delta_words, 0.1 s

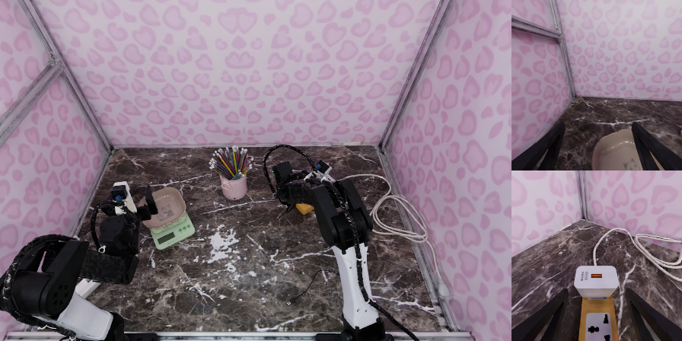R 225 823 620, 77 40 49, 54 -3 -84, 79. L -379 701 516, -18 -3 98, 98 5 18, 92. Camera 886, -1 76 64, 100 2 0

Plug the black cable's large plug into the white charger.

R left 15 up 43 near 36 tipnear 3 ccw 3 tipleft 4 open 1 L right 0
